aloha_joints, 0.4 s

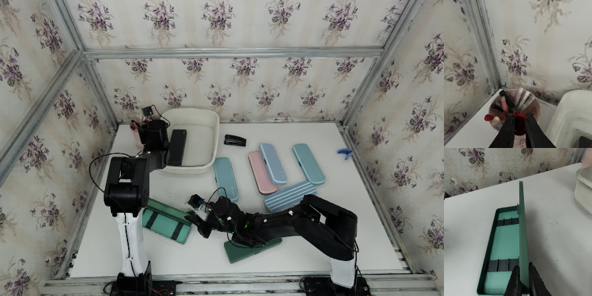R joints 62 114 54 37 -4 2, 218 168 84, 35 86 -37, 92 -40 -5, 8. L joints -4 124 78 35 -34 0, 591 365 164, 85 51 -14, 51 -86 -10, 10. Camera -147 67 878, 64 -2 -77, -2 -100 1
[-0.071, 2.163, 1.363, 0.617, -0.591, -0.007, 0.12, 1.081, 1.984, 0.938, 0.637, -0.072, 0.041, 0.09]

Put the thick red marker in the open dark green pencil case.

[-0.089, 2.009, 1.408, 0.482, -0.634, -0.012, 0.00, 1.081, 1.984, 0.938, 0.637, -0.072, 0.041, 0.00]
